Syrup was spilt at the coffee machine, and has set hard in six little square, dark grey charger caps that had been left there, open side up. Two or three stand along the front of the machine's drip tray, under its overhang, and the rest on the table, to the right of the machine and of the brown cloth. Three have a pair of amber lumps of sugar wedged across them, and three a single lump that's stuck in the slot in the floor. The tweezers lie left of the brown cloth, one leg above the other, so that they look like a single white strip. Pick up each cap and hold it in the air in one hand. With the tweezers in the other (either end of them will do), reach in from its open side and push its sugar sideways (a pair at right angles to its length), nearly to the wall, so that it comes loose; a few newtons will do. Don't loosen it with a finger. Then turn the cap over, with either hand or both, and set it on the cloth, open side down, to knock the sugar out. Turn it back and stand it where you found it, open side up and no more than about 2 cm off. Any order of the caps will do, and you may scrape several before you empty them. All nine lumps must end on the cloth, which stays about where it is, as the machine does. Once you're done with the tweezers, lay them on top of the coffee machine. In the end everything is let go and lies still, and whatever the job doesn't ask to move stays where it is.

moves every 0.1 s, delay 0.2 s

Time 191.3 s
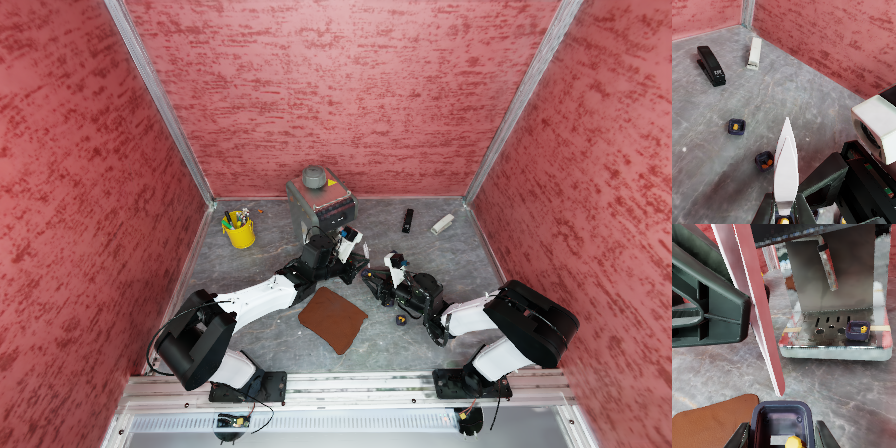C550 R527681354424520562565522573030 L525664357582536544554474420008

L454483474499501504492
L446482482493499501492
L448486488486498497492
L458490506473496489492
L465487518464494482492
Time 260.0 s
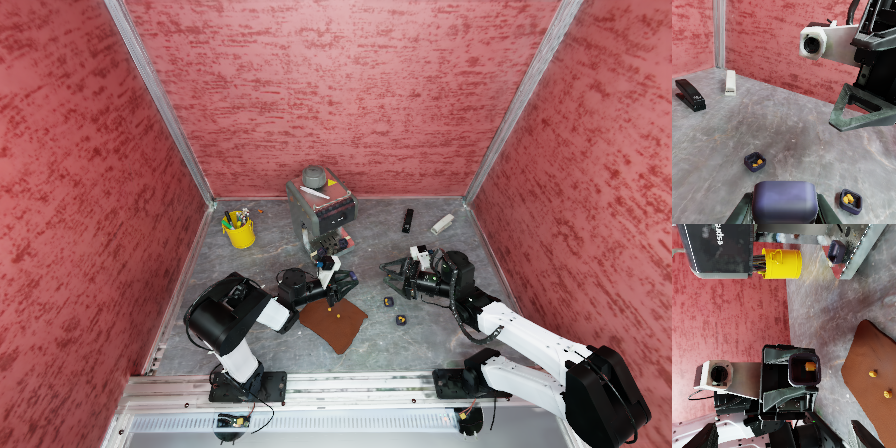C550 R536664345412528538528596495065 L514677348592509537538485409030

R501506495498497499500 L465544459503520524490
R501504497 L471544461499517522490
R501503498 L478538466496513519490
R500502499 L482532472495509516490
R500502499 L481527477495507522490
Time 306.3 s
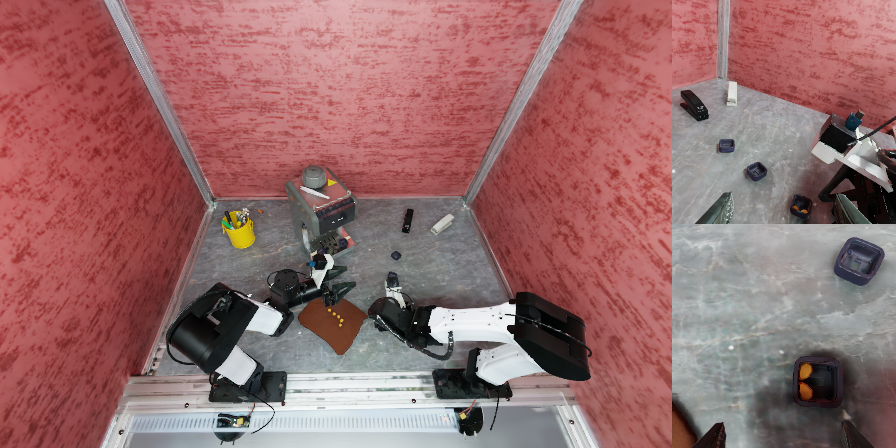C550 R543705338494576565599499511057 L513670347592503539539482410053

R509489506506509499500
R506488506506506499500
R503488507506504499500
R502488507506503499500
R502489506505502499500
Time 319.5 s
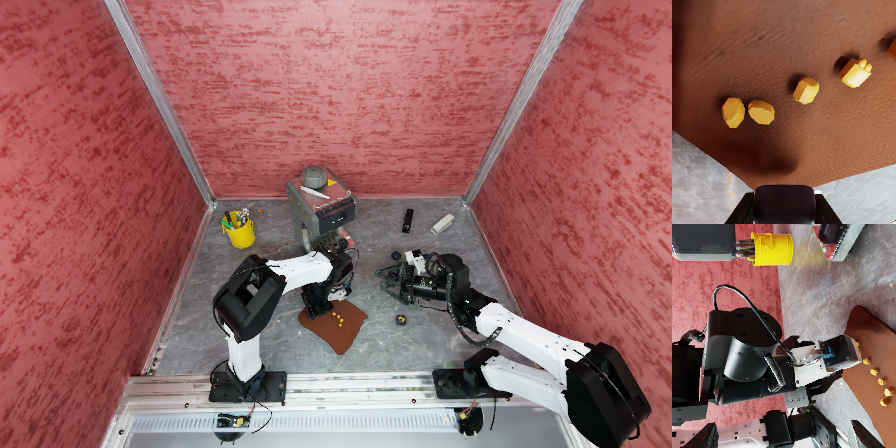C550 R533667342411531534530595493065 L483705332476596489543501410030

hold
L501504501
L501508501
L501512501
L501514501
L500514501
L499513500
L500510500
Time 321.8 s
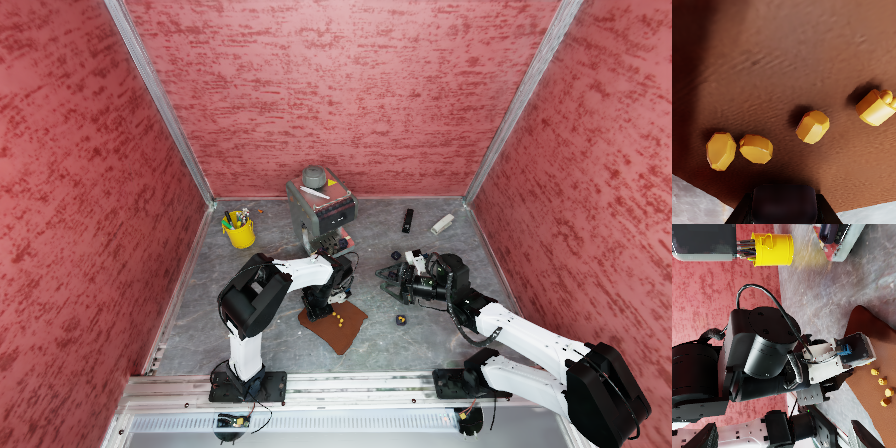C550 R533666342411531534530595493065 L483710333476596489543501410030

L500499500500500500492
L500491500
L500483500
L502472501501500496490
L505462503504500491490
L511462504509500480490
L515466505512500472490
L519472506514500463490
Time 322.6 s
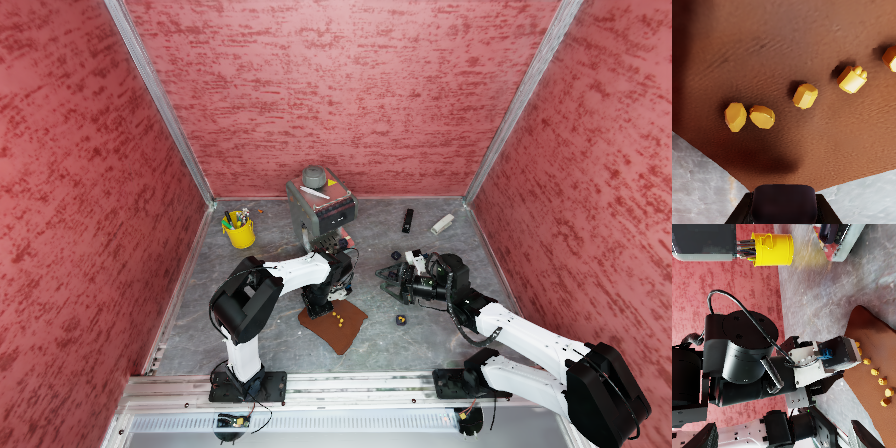C550 R533666342411531534530595493065 L484703333481598493542502409030

L525476509517501458490
L534475514519502453490
L541471518521503450490
L548466522521502448490
L553462525521502446490
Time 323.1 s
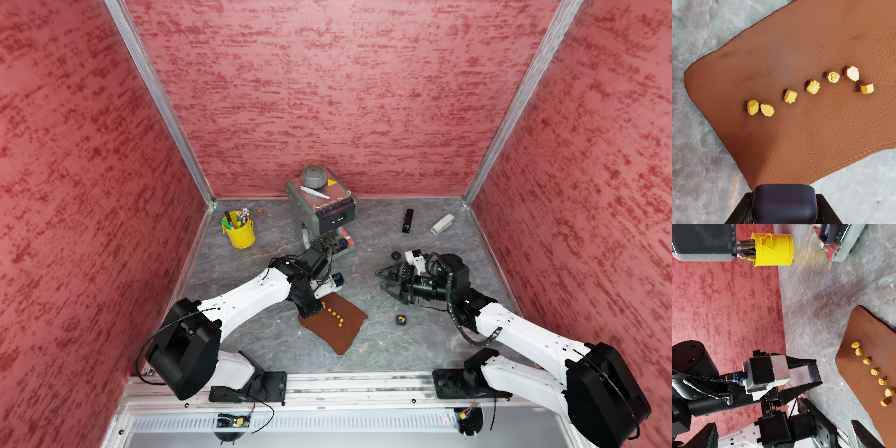C550 R533666342411531534530595493065 L487694333523596513546501411030

L558457527521502444490
L560451528520501442490
L562445530520500442490
L563438532520500441490
R493501503 L558437530519499445490
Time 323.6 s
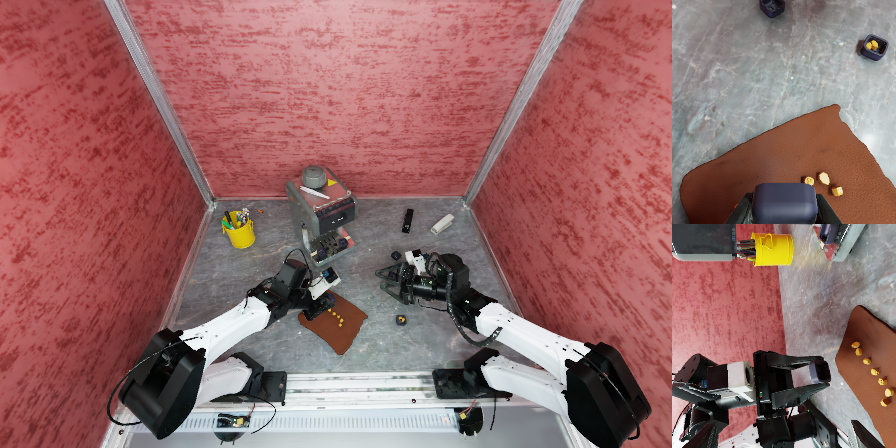C550 R533666342411531534530595493065 L501690338569565530546492412030

R486502506 L554437525518500447490
R483502508 L545439519517500454490
R483497510 L535442514516500459490
R489489510504501502500 L524446508514500468490
R493484509505501503500 L513452505513500476490
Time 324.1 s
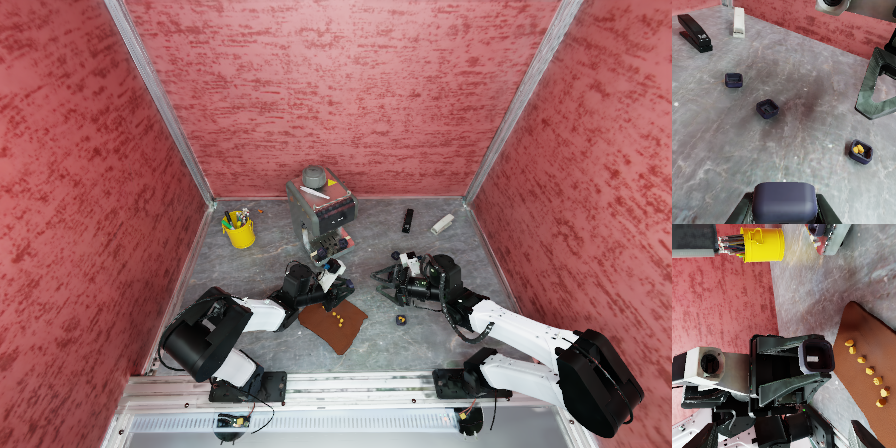C550 R530671342411534532532594490065 L516684347588529538545482412030

R496483507505501503500 L505457503511500483490
R497485506504500502500 L502470502508500489490
R497487505503500502500 L501481501505500493490
R497487505503500502500 L501485501504500495490
R498490504 L501488501504500496490
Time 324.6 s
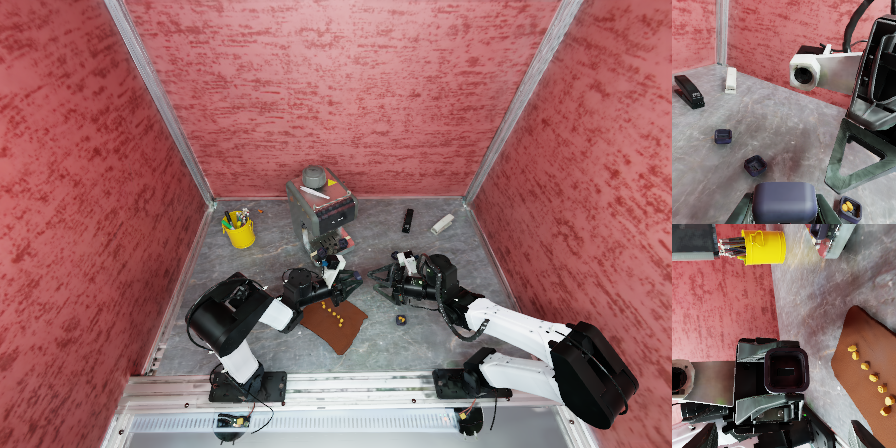C550 R528671343411533533532594491065 L520675349591509540541481411030

R499495502 L501491501503500497490
R499498501 L501494501502500498490
L501497500
hold
hold
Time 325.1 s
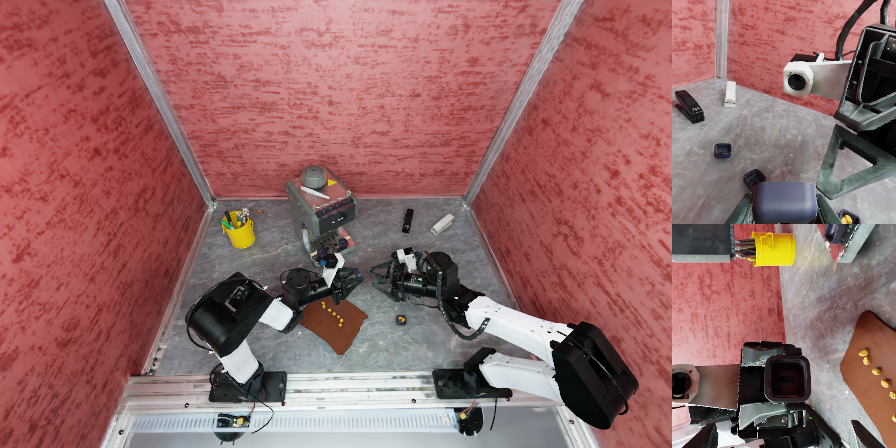C550 R527667345411530534530595494065 L520672349592503540540483410030

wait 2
R494502503
R488503506
R484505508
R483505509
R486504508
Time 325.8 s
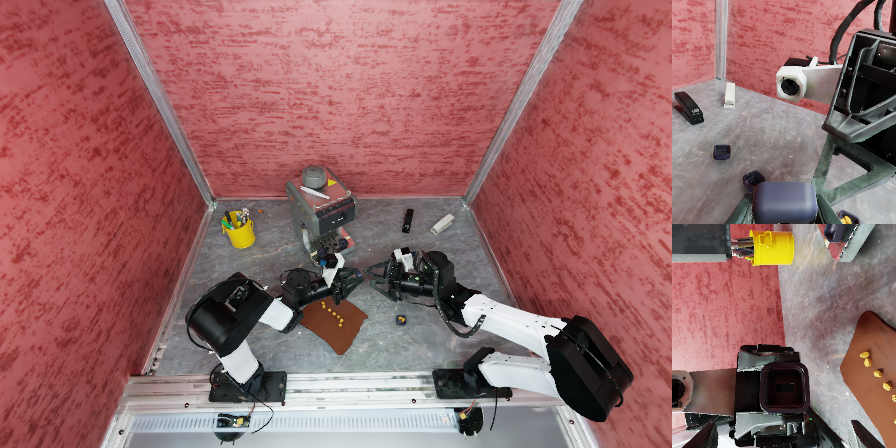C550 R525669345411531533531595493065 L520671349592503540540483410030

R488502507
R493500505502502501495
R497498504502501501495
R500498503
R500499502
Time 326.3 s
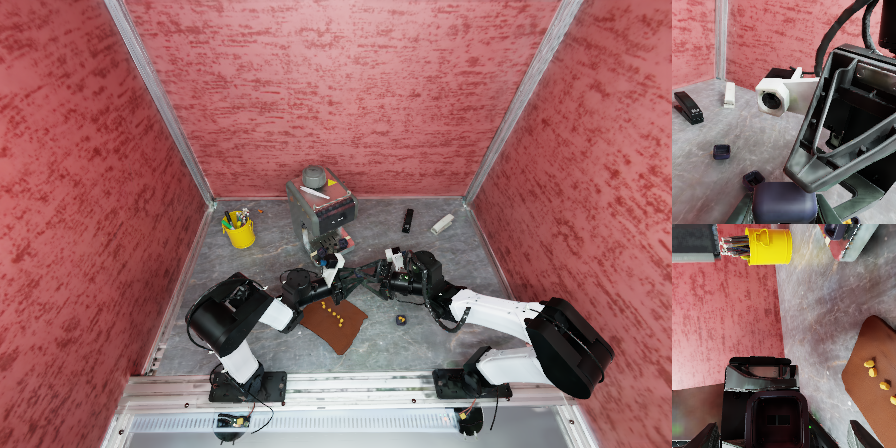C550 R520671347411531533531595493062 L520672349592503540540483410030

hold
hold
R501500501500501500485
R501500501500501500485
R501500500500501500492
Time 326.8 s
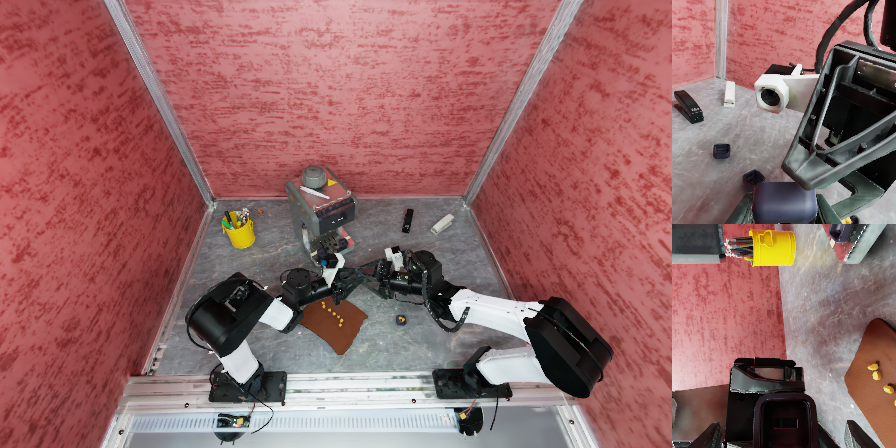C550 R520670348411530533530595494058 L520672349592503540540482410030

hold
hold
hold
R500500499500500500475
R500500499500500500475
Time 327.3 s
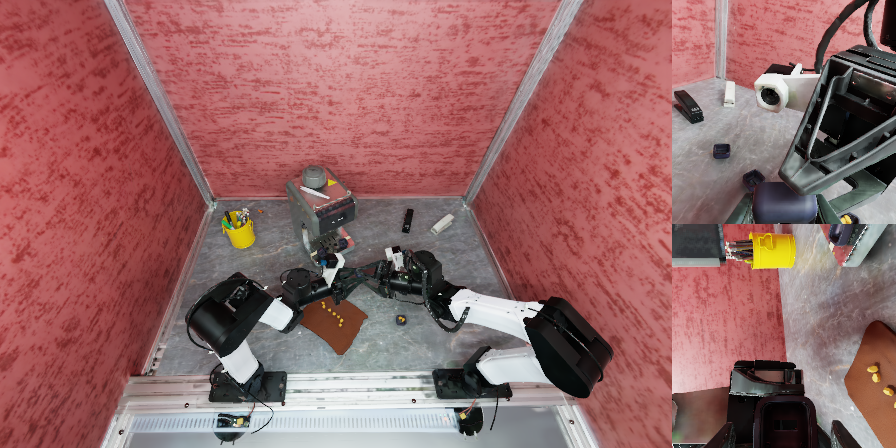C550 R520670348411530534530595494047 L520672349592503540540482410030

R500500499500500500486
R500499499500499500492
R500500499500499500492
R500500499500499500492
L499501500500500500525
L499501500500500500525
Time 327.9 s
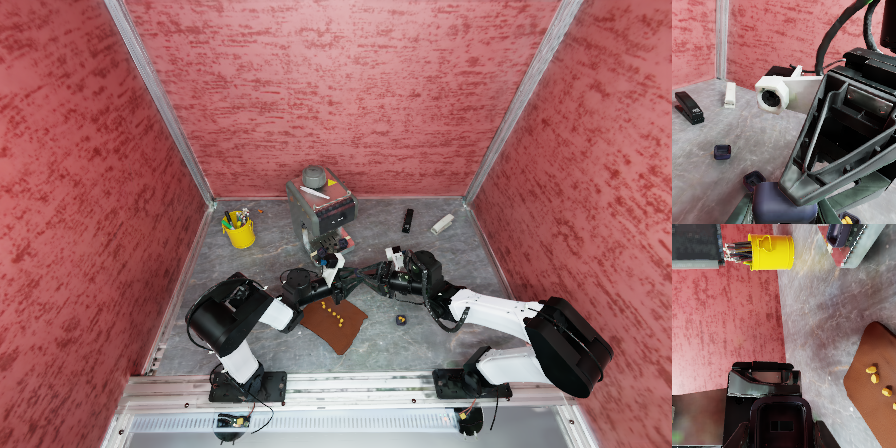C550 R520671348411531535530595493030 L520671349592503540540483410030

R505500505500502500490 L499501500500500500518
R511500511500504500490
R517503514501506496490
R522506515502507493490
R523516506505506481490
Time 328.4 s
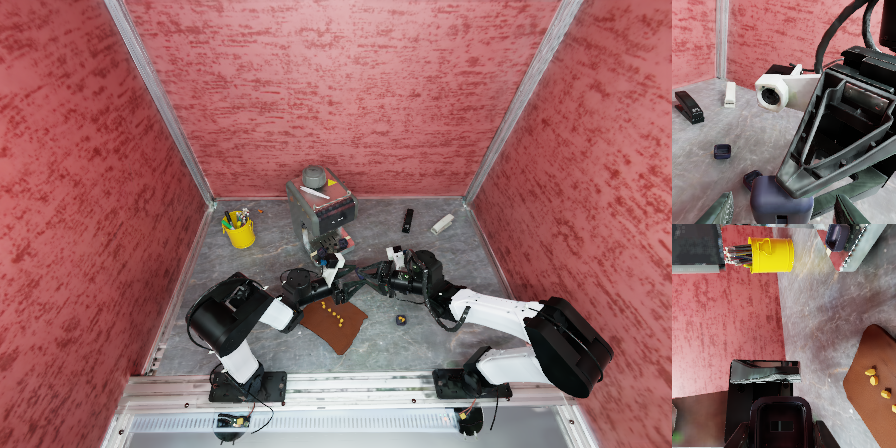C550 R521671350412531536530595493030 L520672349592503540540483410054

R525525498508506470490
R529535493510506459490
R533543491511506451490
R538551490511507446490
R543554490511508443490
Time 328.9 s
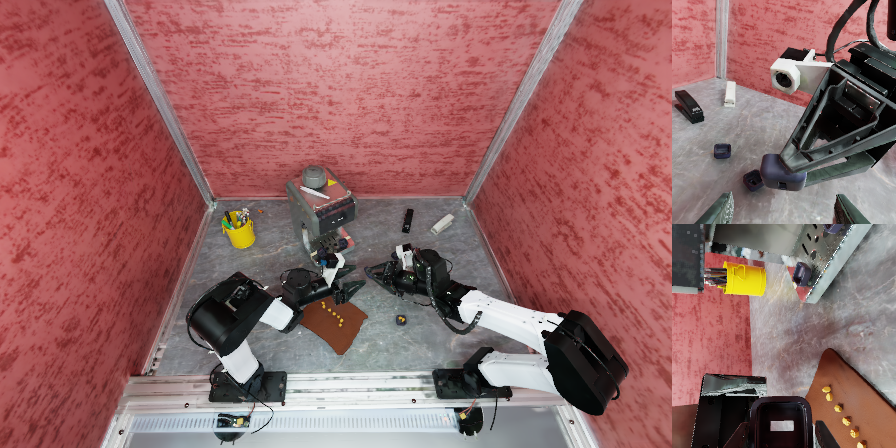C550 R528674351424545546551586500030 L520672349592503540540482410054

R547551491512509442490
R549546493514510443490
R548542496513510447490
R548539497512510451490
R543540499510509460490
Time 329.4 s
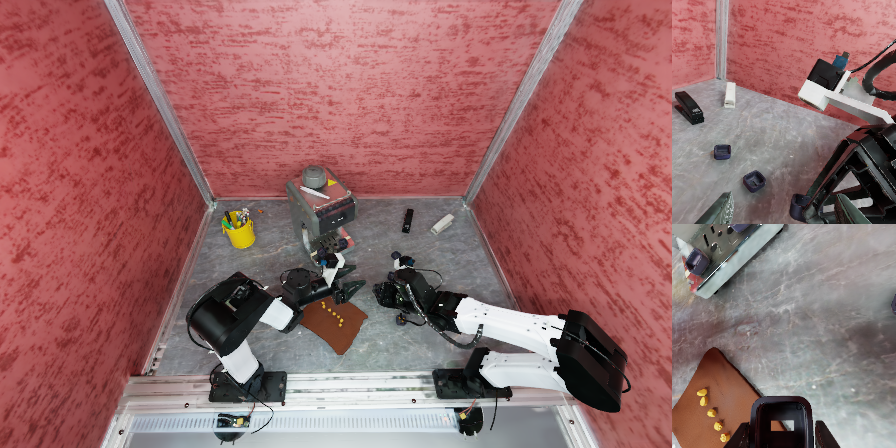C550 R537690345462571559591542509030 L520672349592503540540483410054

R537541500508508469490
R530536500506506479490
R521527501505504487490
R513512503504503493490
R509506503503502495490
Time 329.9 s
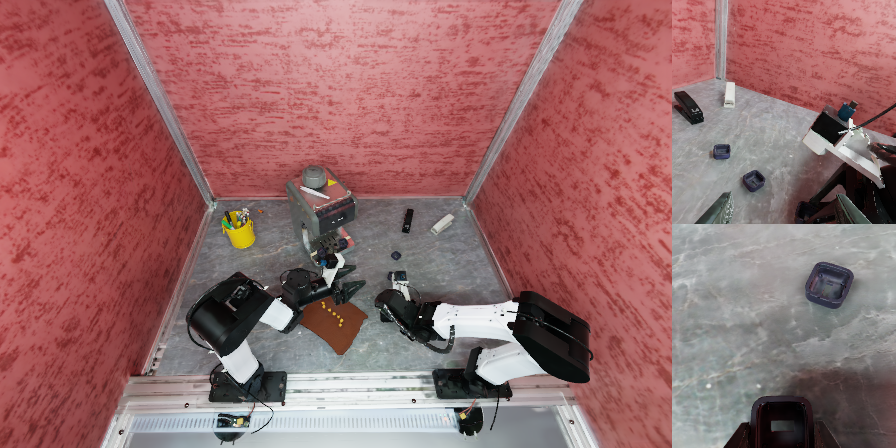C550 R546706344493574567600504505030 L520672349592503540540483410054

R510505501502502494490
R511506499501502494490
R512507498501502493490
R512507498500501493490
R511507497500501494490
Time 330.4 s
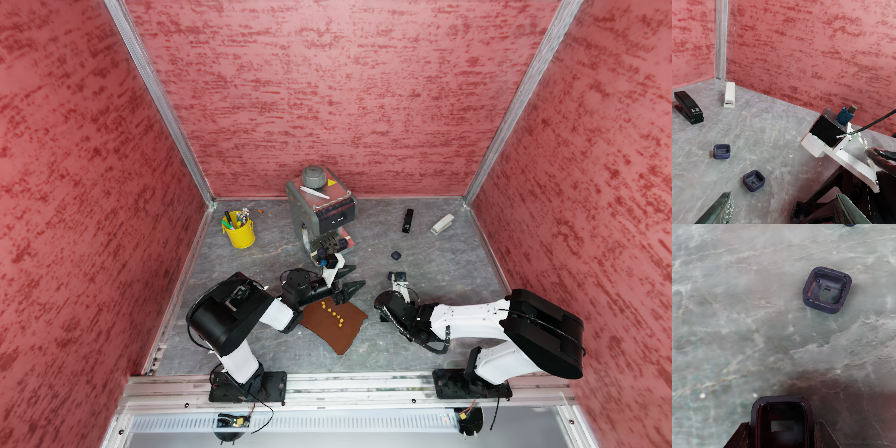C550 R546706345494571570600504504030 L520672349592503540540483410054

R509505498500501495490
R506503498499501497490
R503502499
R502501498
hold
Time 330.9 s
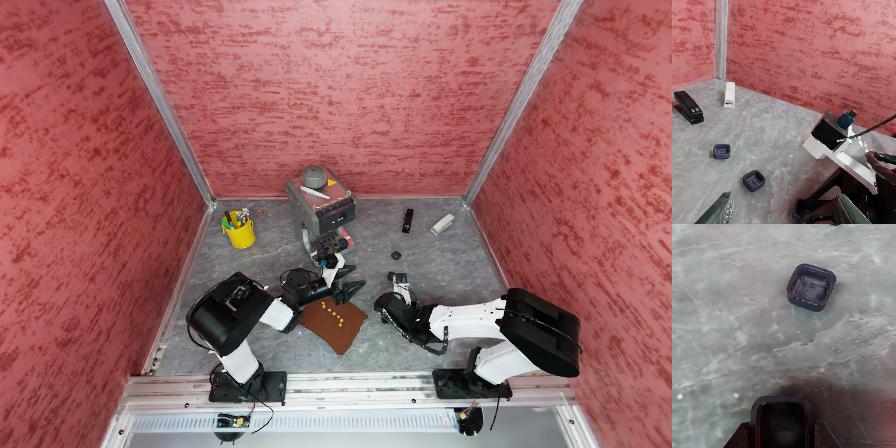C550 R548708345498571571600500503030 L520672349592503540540483410054

hold
hold
hold
R498499501
R498499501
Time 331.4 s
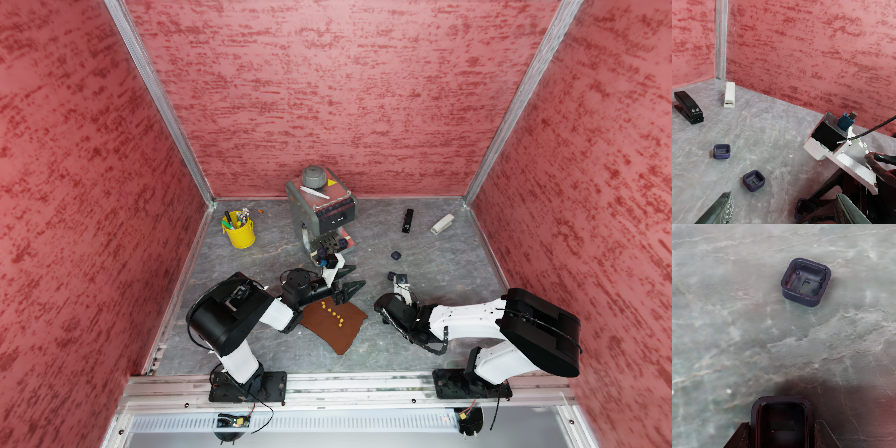C550 R549708344500572570600498503030 L520672349592503540540483410054

R498499501
R498499501
R498499501
R498502501
R498505501
R498507501
R498509501
R499508500
R500507500
R500505499
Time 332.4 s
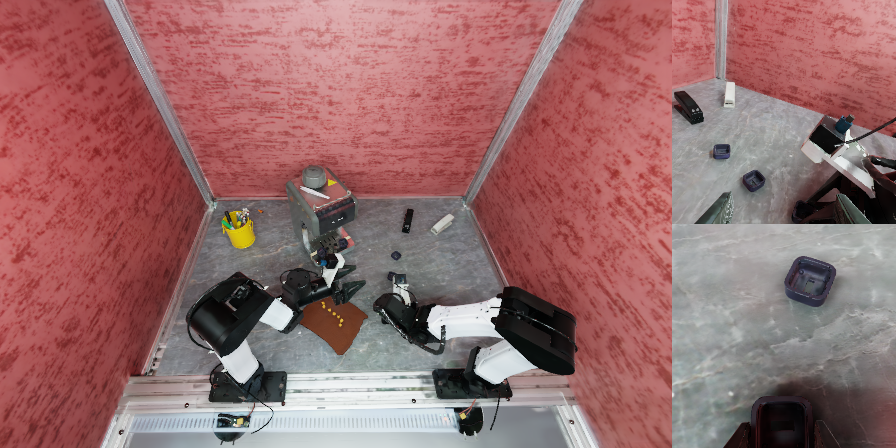C550 R549709345499571570600498503030 L520672349592503540540483410054

R501505499
R501505498500499500525
R501505498500499500525
R501504498499499499518
hold
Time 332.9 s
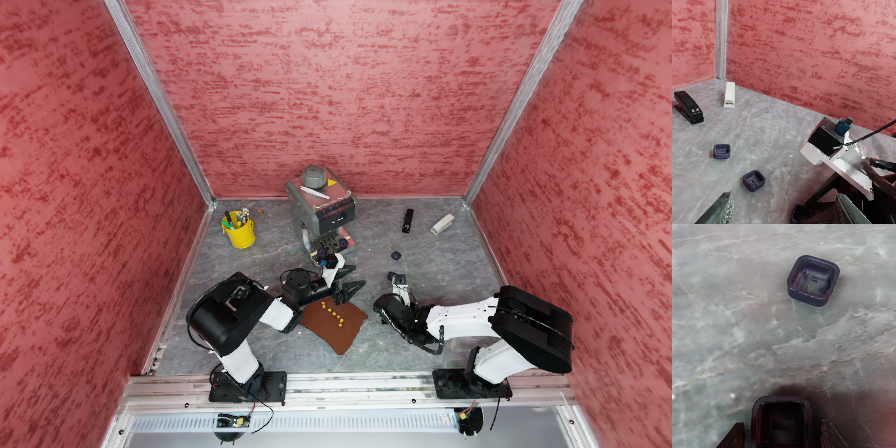C550 R548710345499571570600499503044 L520672349592503540540483410054

hold
hold
hold
R499492498
R500484496
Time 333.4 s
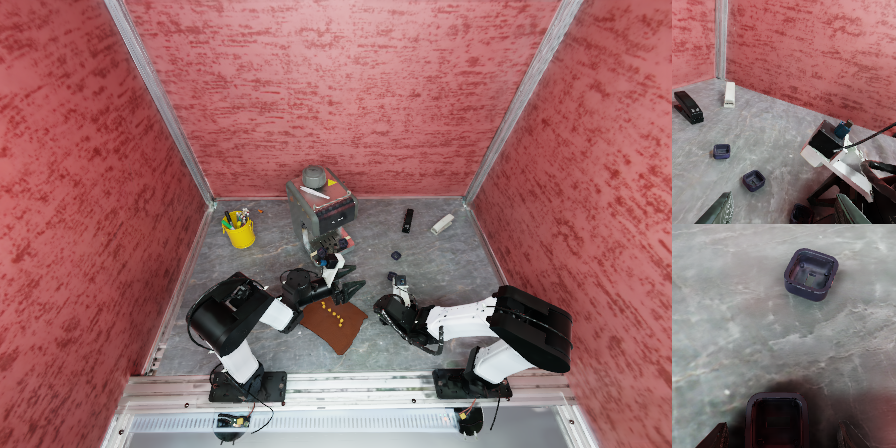C550 R549711345499571570600498503053 L520672349592503540540483410054

R500472491
R499461488
R505470475
R516485464
R525500456500503497500
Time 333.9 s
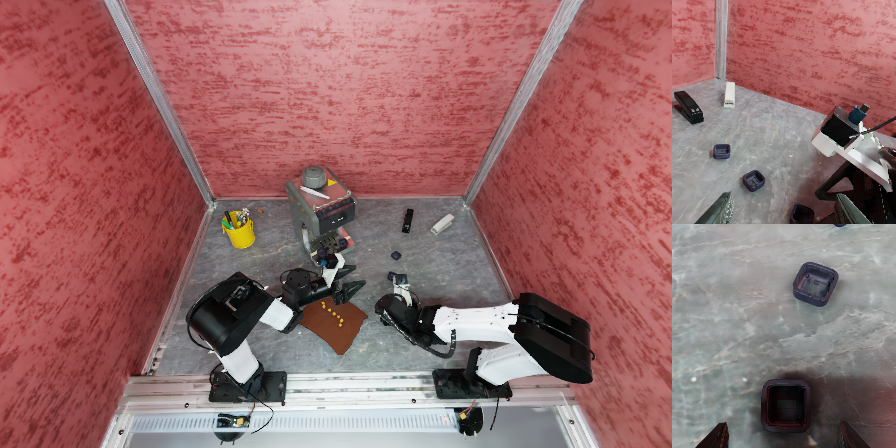C550 R547703342495571570600500506053 L520672349592503540540483410054

R532507455500504496500
R530506467501506496500
R525501480502507498500
R520499493503508499500
R517497499503507499500
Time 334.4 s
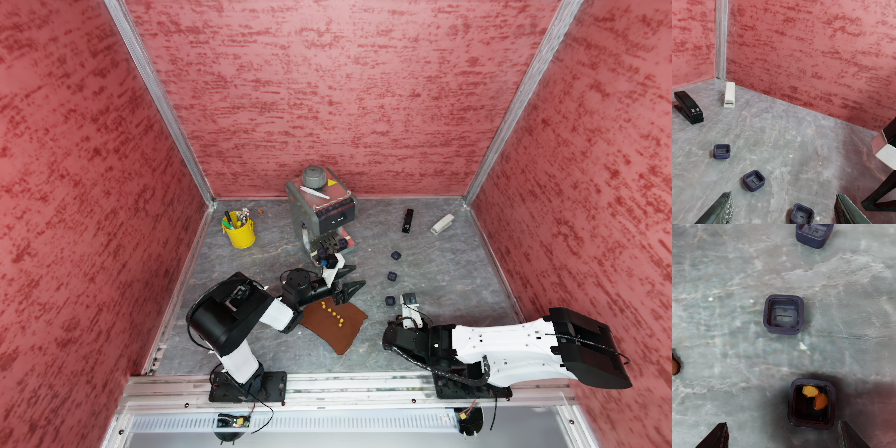C550 R551703325492573568599500512054 L520672349592503540540483410054

R513497501503505498500
R510496502503504499500
R509496502503503499500
R508496502503503499500
R507497502503502499500
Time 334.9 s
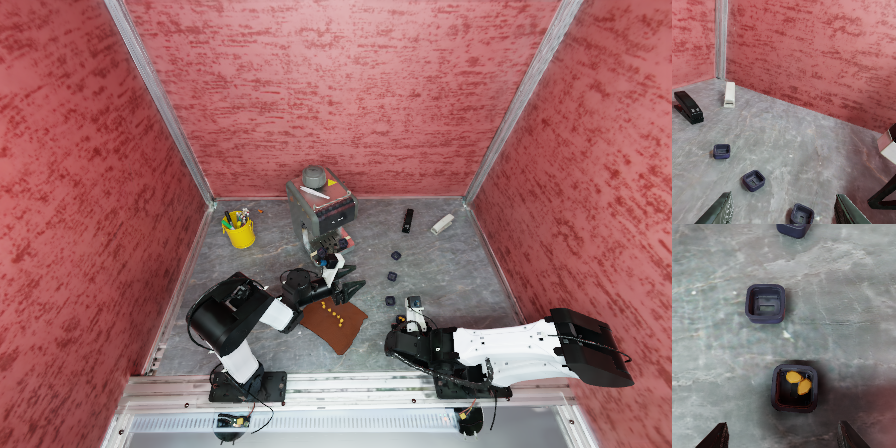C550 R553703324495573568600500507054 L520672349592503540540483410054

R506499501
R504499501
hold
hold
hold
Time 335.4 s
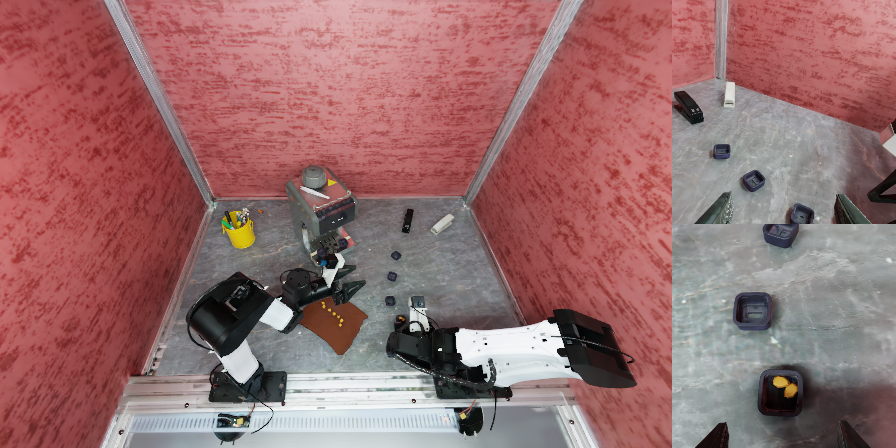C550 R555702324497571570600499505054 L520672349592503540540483410054

hold
R492506505500503503500
R486511509501506506500
R486517512501505505500
R487517514501504505500
R495516512501503503500
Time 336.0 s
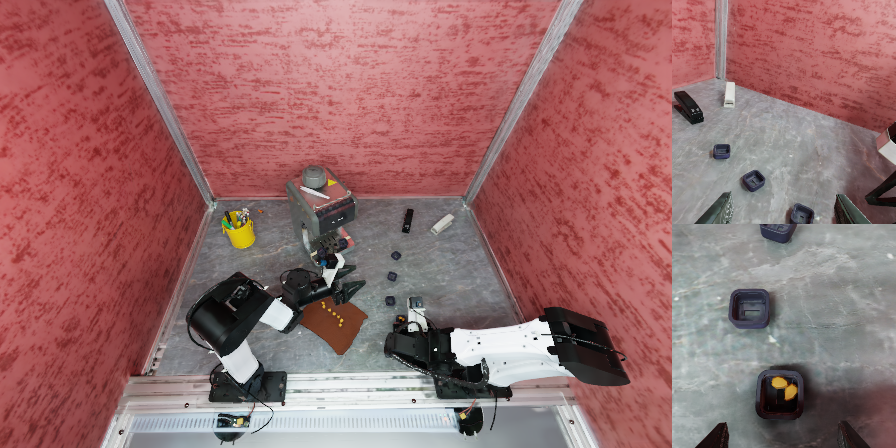C550 R555705325499571570600498503054 L520672349592503540540483410054

R502516508500502500500
R502511505
R499505503
R496502502
R496502502
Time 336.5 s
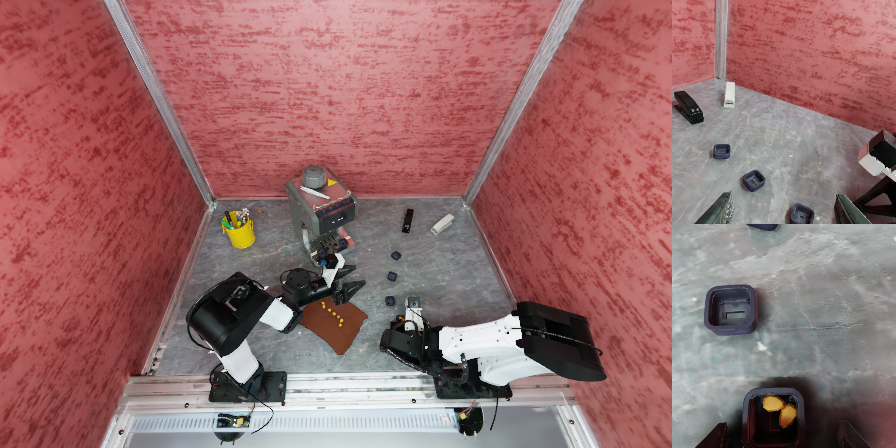C550 R556711328503571570600498498054 L520672349592503540540483410054

R497502502
R498502502
R499501501
hold
hold
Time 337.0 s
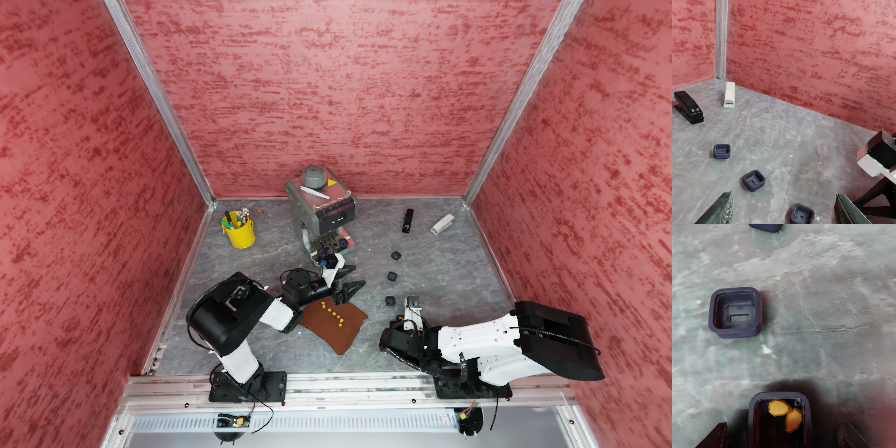C550 R555711328502571571600499498054 L520672349592503540540483410054

hold
hold
R500501499499500500467
R500501499499500500467
R500501499499500500482
